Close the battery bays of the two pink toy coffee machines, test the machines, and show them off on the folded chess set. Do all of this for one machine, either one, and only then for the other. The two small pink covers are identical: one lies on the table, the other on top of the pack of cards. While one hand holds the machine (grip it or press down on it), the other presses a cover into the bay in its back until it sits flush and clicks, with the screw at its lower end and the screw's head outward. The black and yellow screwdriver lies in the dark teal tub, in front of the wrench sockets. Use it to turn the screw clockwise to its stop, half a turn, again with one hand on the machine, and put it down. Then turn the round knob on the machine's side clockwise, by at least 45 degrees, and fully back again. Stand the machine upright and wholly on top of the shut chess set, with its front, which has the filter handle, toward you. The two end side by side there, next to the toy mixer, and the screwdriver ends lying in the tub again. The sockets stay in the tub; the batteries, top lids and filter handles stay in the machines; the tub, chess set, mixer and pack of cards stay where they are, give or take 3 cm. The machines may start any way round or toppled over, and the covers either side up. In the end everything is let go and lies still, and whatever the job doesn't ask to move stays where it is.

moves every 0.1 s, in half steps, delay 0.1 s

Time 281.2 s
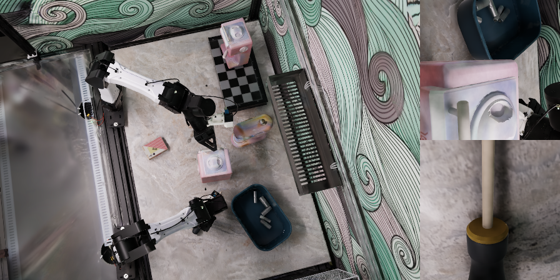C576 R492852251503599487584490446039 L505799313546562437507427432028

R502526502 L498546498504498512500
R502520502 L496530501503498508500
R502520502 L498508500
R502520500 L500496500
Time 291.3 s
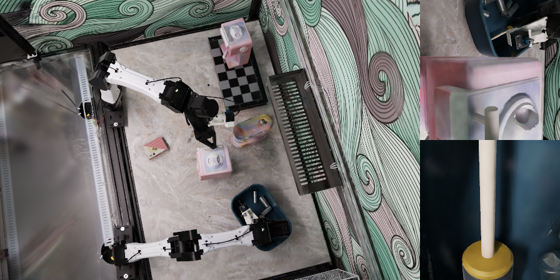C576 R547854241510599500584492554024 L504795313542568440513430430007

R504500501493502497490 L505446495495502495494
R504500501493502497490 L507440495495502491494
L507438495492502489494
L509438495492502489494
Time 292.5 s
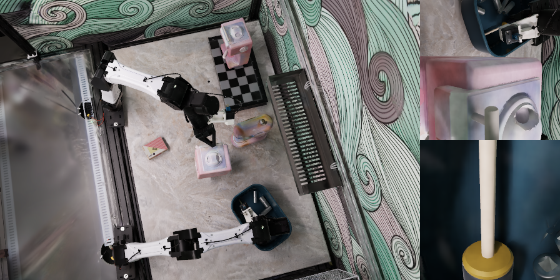C576 R548854242511599497584492553024 L503788313540570441514431429007

L511462492492500489494
L507472495493502491494
L503484495495502495494
L501488496
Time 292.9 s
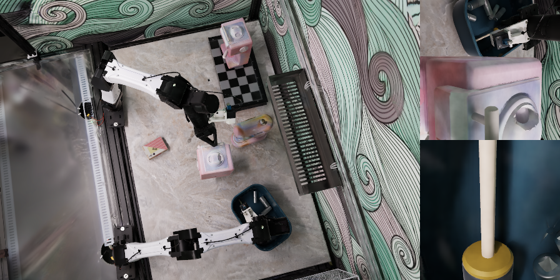C576 R548854242511599497584492553024 L505785313543567440512430430007

L499490494
L499490496
L500490498
L500492500
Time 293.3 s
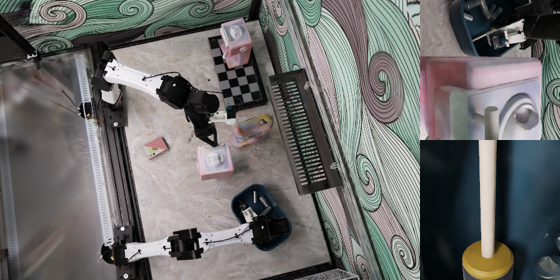C576 R548854242511599497584492553024 L505784312543566439511429430007

L500494500
L498494500
L500496500
L500496500
L500496500
L500496500
hold
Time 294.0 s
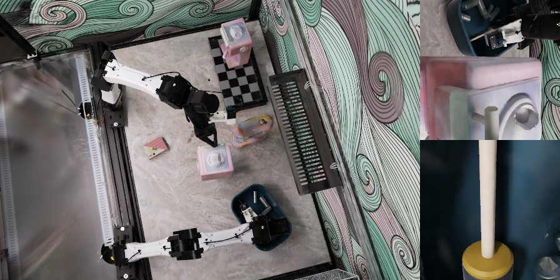C576 R548854242511599497584492553024 L505784312543566438510429431007

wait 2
R500500502500500500514 L480498525500490500494
R500500500500500500510 L461496547500482500494
R500500500500500500508 L442496568500476500494
L456498559502478500494
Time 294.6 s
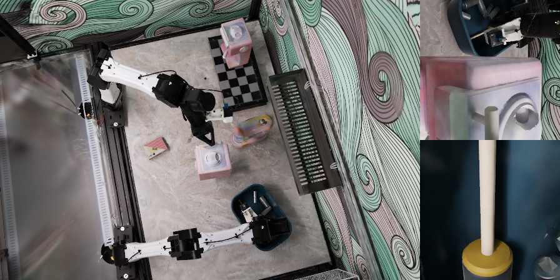C576 R548854242511599497584492553034 L499783315545565439512428432007

L465502564504474499494
L468514566504472501494
L456526580505468505494
L468524566505472505494
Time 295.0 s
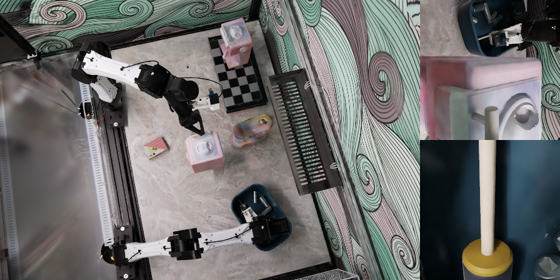C576 R548854242511599497584492553034 L493780323552563442516426434007

R500482500506500499500 L470516569505468503494
R500462500510500497500 L471518573505462505494
R500454502511500494500 L471526575505460507494
R499430504517498491500 L477526585507454507494
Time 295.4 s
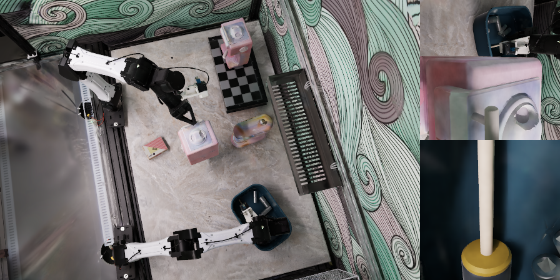C576 R548854242511599498584492553034 L487778332559562449524426438007

R499404504520498487500 L479526590507448507494
R501376506524496482500 L486530591507444509494
R503362508527496480500 L492532590508442511494
R500384510524494482500 L497532573506450511494
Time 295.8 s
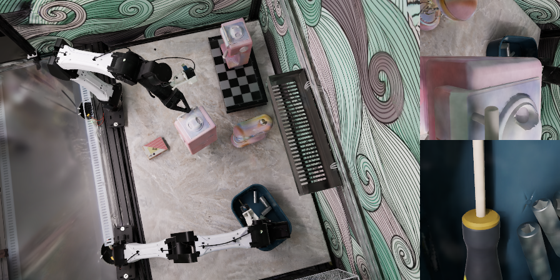C576 R549843241517598506584482552034 L482776343570561464537425445007

R479394509522494486500 L503534570505452509494
R463396508522494486500 L503536570507450509494
R459402508522494486500 L502534566507454509494
R452402505522494483500 L504528566507454507494
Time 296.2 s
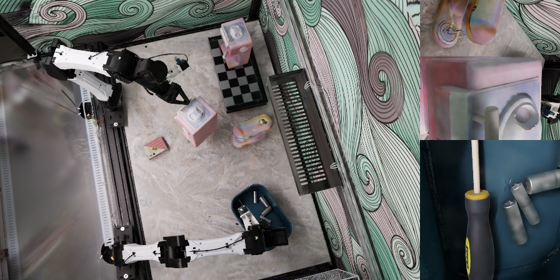C576 R543833241519597514583476551034 L482777350574563476548426453007

R446410504519494481500 L506526566507454507494
R432420502518494483500 L506526568507452507494
R456432505516494483500 L505526560509460507494
R483446509512496484500 L508524568509454507494
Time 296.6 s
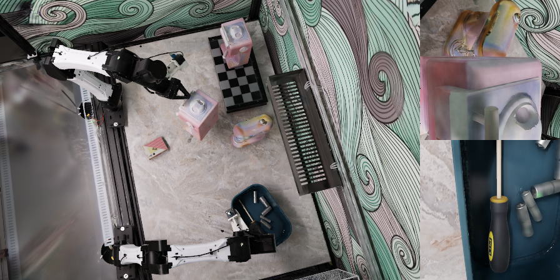C576 R534824240522596520582471550034 L483777355576563486554426461007

R503464510508496487500 L512520575509446507494
R501480508507496493500 L519518584509436505494
R497482507507498495500 L526516591511432504494
R497482507505498495500 L534512592511430504494
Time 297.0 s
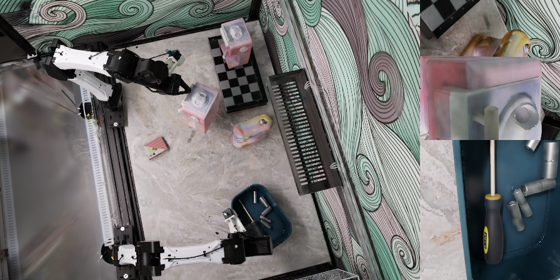C576 R534821241525594522580467550034 L484778361576565499562427472007

R497484505505498495500 L537506594512428502494
R498480502503498495500 L544504592512428502494
R498482502 L548506592514428502494
R500490500 L560508588515428504494
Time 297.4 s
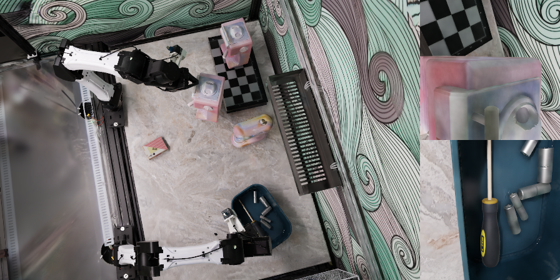C576 R533820241526593524579465550034 L492778369573566519568428490007

L566510585517430505494
L545510572517442505494
L543514570517446505494
L543516570517448507494
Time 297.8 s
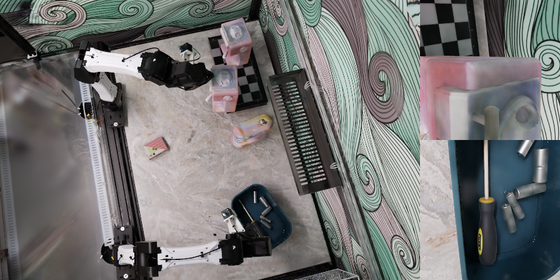C576 R533819242527593525579464550034 L504778375566567535569428507007

L551516571519448507494
L551526569520456509494
L540534565518464511494
L515528556518472513494
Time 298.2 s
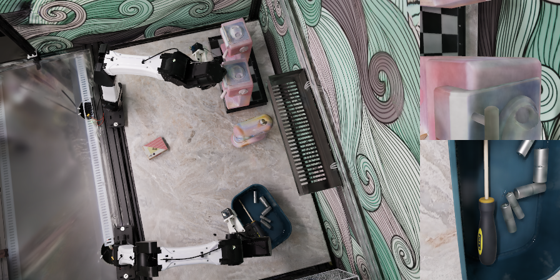C576 R533819242527593525579464550034 L516779380561567543567428519007

L514526552518478511494
L512526549518482511494
L517528548518484511494
L511528543518486511494
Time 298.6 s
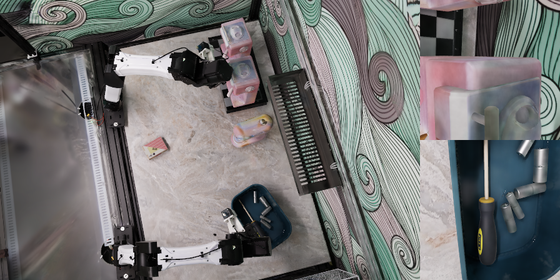C576 R533819242527593525579464550034 L521781382558568545566428522007

L510530539518488511494
L509526535516490512494
L511524535516490510494
L511524535516490510494
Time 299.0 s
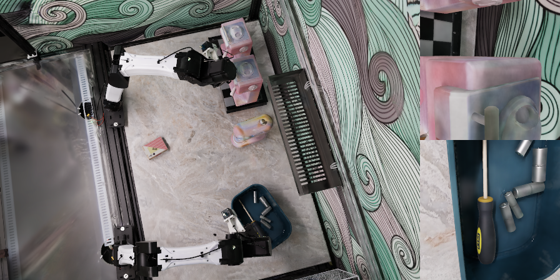C576 R534818242527593525578463550034 L525783384558568545566429523007

L509526535516490512494
L509526533516492512494
L509526533516492512494
L501526532516492512494
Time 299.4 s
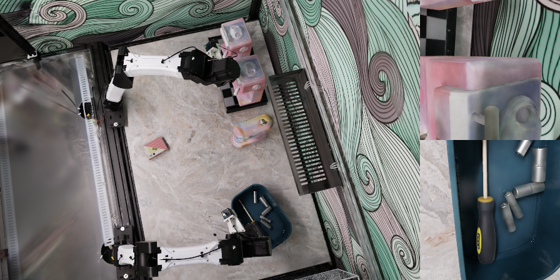C576 R534818242527593525578463550034 L527784385558568545566429523007

L499522533516490512494
L495520531516490512494
L495520531516490512494
L491522532516490512494
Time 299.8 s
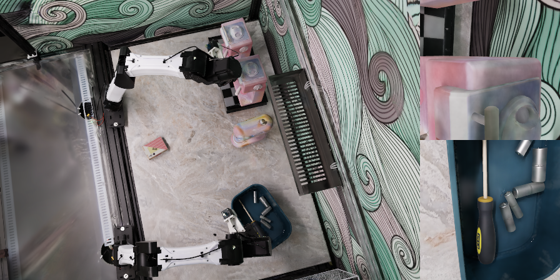C576 R534818242527593525578463550034 L528784385558568544566429523007

L491524532518490513494
L488522530516490512494
L488516526516490510494
L487506522513492506494
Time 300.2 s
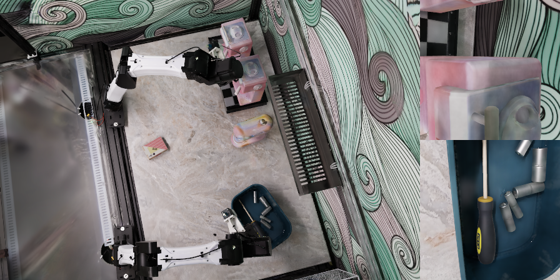C576 R534818242527593525578463550034 L528787386555569546568431522007

L489500518511492504494
L492502511509494503494
L493504507505496503494
L496504503
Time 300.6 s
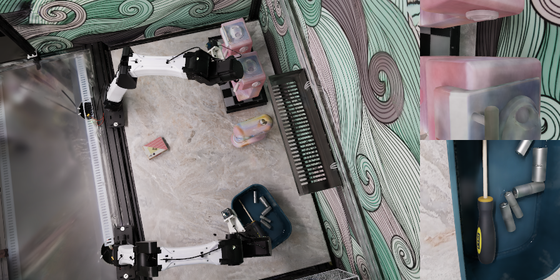C576 R534818241527593525579464550034 L527786389553568552569430521007

L498504500
L500504498
L502504498
L502504498
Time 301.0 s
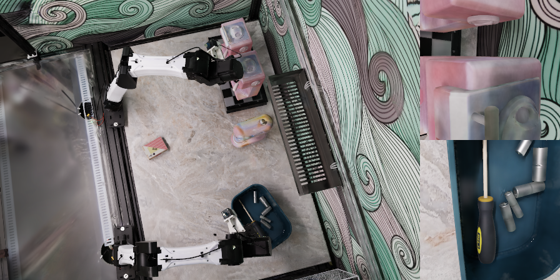C576 R534819241527593525579464550034 L527787389552568552569431521007

hold
hold
hold
hold
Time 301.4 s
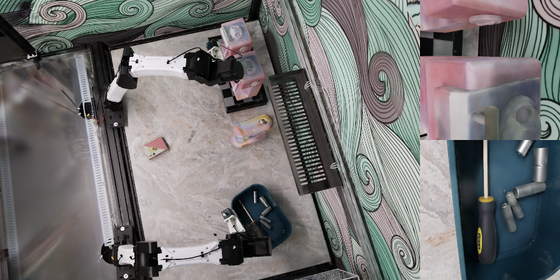C576 R534819241527593525579464550034 L527787389552568552569431521007

L501504504
L502512510
L502518514
L502516514
L505506507499502492494
L506500501498504490494
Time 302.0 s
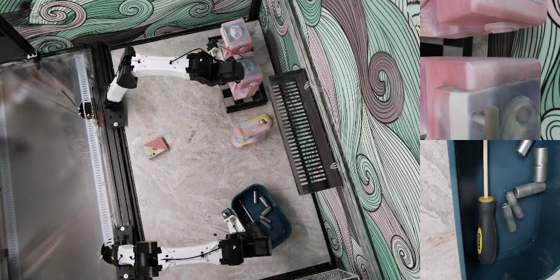C576 R534819241527593525579464550034 L527793391549569553570432522007

L502504498499504494494
L501508496497506496494
L499508496498506498494
L499514496498506500494
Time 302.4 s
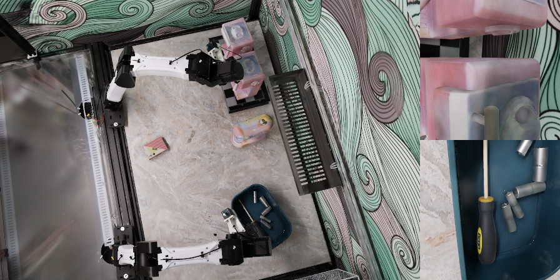C576 R534819241527593525579464550034 L527793392552567554568430522007

L499518494496506501494
L497520494496506503494
L497518494496506503494
L495518493495506505494
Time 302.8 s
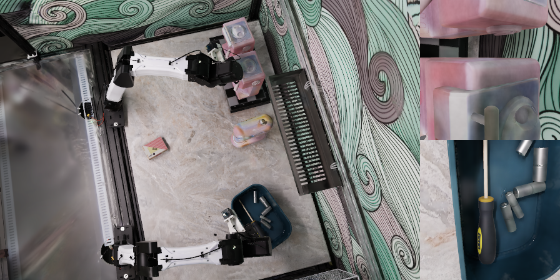C576 R534819241527593525579464550034 L528794392553565554567429521007

L495516493495506507494
L493516493495506507494
L493516493495506507494
L493516493495506507494
L493516493495506507494
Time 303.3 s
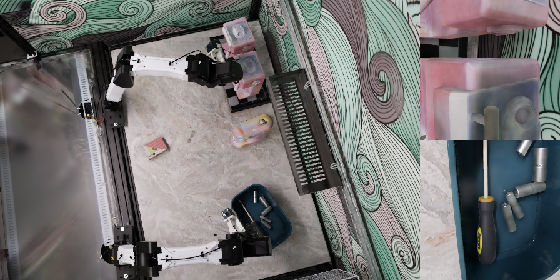C576 R534819241527593525579464550034 L528794392553565555566428521007

L495516493495506507494
L495516493495506507494
L495516493495506507494
L495514493497504507494
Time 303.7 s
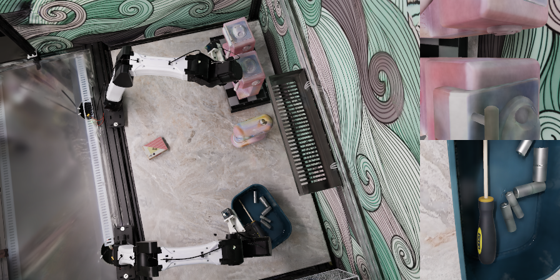C576 R534819241527593525579464550034 L528794392554565554566428521007

L495514493497502507494
L495514493497502505494
L495514493497502505494
L495514493497502505494
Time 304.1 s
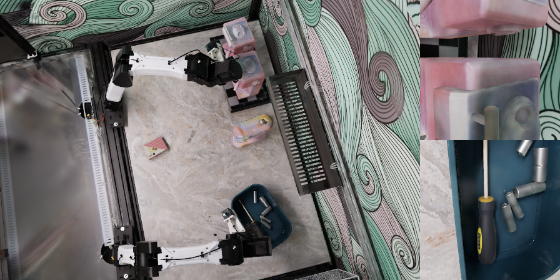C576 R534819241527593525579464550034 L528794392554565554566428521007

L495514493497502507494
L497512494497502505494
L497512494
L499512494
L497512494
L499510494
L499510494
L499510496
L500510498
L495510495
L493508491
L492508489
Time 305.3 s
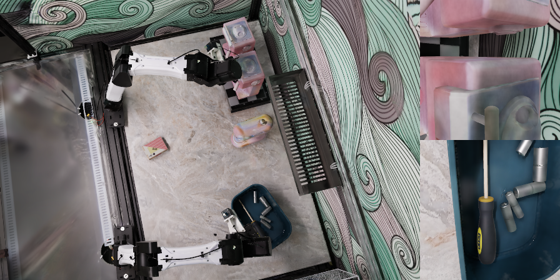C576 R534819241527593525579464550034 L527794392554566553567429521007

L490508487
L490506485
L489504483
L487504482
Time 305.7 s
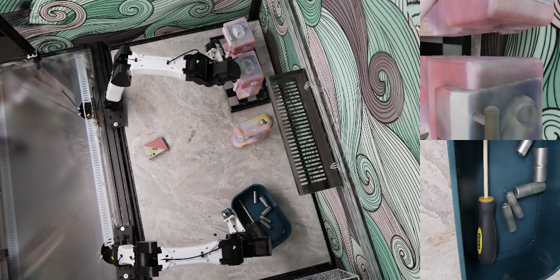C576 R534819241527593525579464550034 L527794392554566553567429521007

L485504478
L485504480
L487504484
L490504487
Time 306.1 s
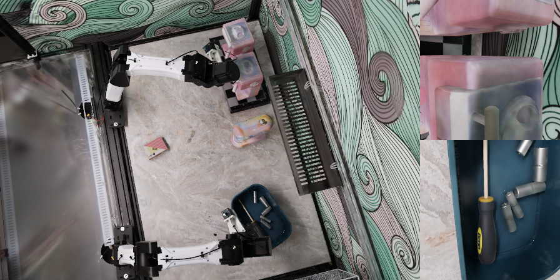C576 R534819241527593525579464550034 L526794391554566552567429521007

L492504487
L492504487
L492504489
L493504491
L493504493
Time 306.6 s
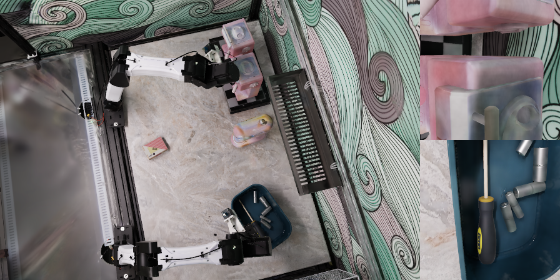C576 R534819241527593525579464550034 L526794390554566552567429521007

L493504493
L493504493
L495504497
L496504499
L496504499
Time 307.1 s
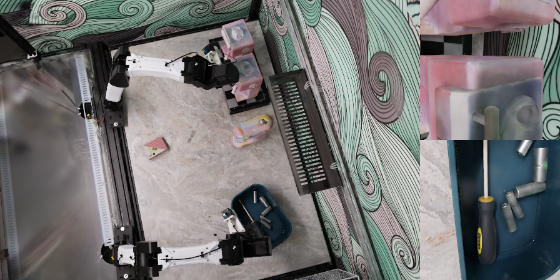C576 R534819241527593525579464550034 L525794389554566552567429521007

L496504499
L498504502
L501502506
L501504506501500504516
L501502506501500504516
L503502506503500504513
L508492511506498497500
L510492513506498497500
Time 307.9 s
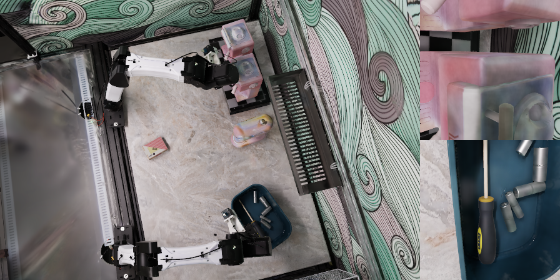C576 R534819241527593525579464550034 L524796388553569550568431523022

L510492513508498499500
L510492513508498499500
L510492513508498497500
L508486511506498497500
L506478511506498497500
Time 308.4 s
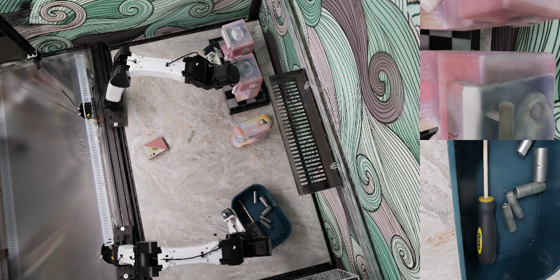C576 R534819241527593525579464550034 L525796388552569550569431522022

L499468504506498497500
L490458498505498495500
L482438491505498481500
L481418485507496467500
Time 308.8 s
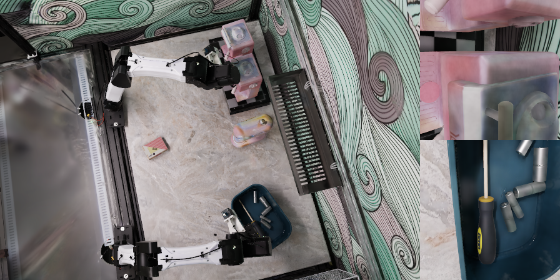C576 R534819241527593525579464550034 L524796387550570550571433522022

L479396485507496450500
L484376488506494436500
L478352489506490434500
L470336486506488436500
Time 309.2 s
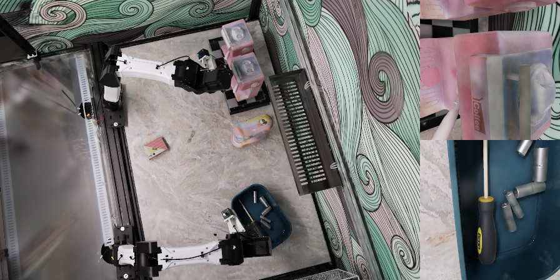C576 R534819241527593525579464550034 L519791382559565548565427518022

L477358495504486447500
L458362488504486459500
L441360483504484471500
L448380494502484475500
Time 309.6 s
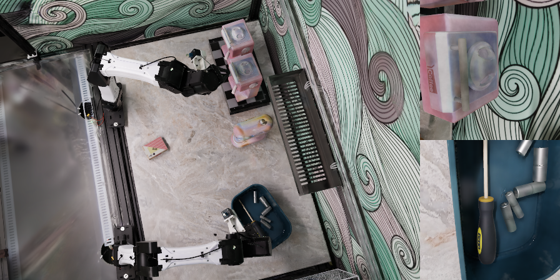C576 R534819241527593525579464550034 L515776375568555549554418517022

L460398506502486475500
L472436527503484479500
L482450531503484481500
L486448528501486480500
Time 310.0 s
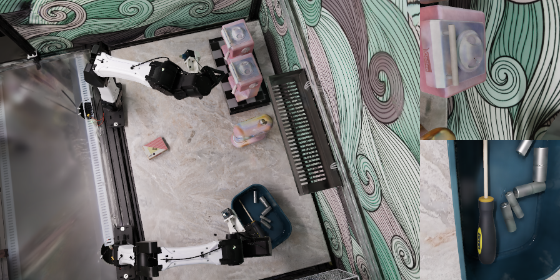C576 R534819241527593525579464550034 L511769372569553549553417516022

L488446528501486480500
L489450524501488480500
L495458519500490484500
L500472510500494488500
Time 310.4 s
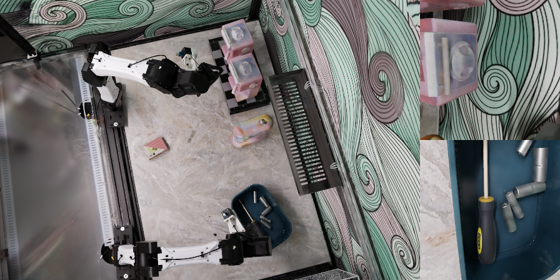C576 R534819241527593525579464550034 L509764375570548553546413518022

L505486503499498494500
L504496497
L504500497
hold
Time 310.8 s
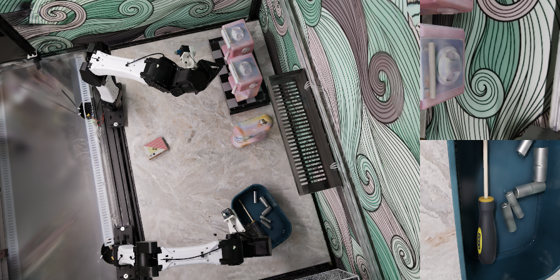C576 R534819241527593525579464550034 L510763376570546554543412519022

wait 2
L502502498
L502504498
L502504498
L502504498
L502504498
L502504498
L502506498
L502506498
L502506498
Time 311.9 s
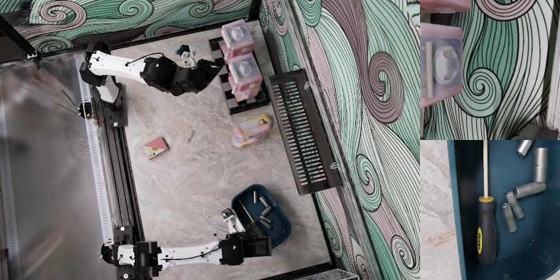C576 R534819241527593525579464550034 L510762376571546553543412519022

L500504498
L500504498
L500504498
L500504500
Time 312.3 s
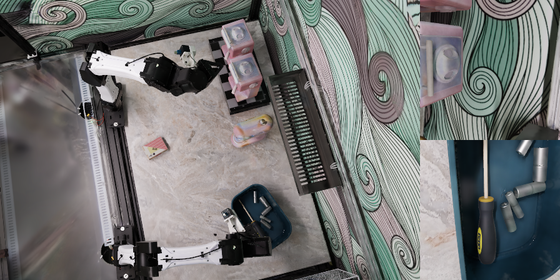C576 R534819241527593525579464550034 L510762375571546553543412519022

L500504500
L500504500
hold
hold
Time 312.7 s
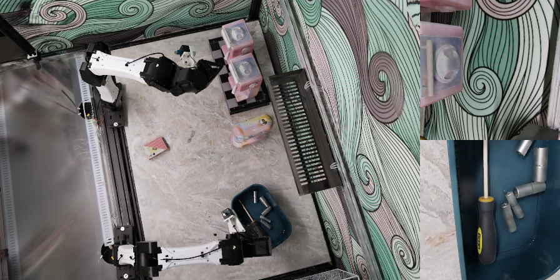C576 R534819241527593525579464550034 L510762375571546553543412519022

hold
hold
hold
hold
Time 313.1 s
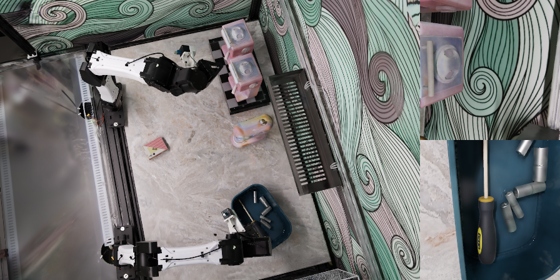C576 R534819241527593525579464550034 L510762375571546553543412519022

done
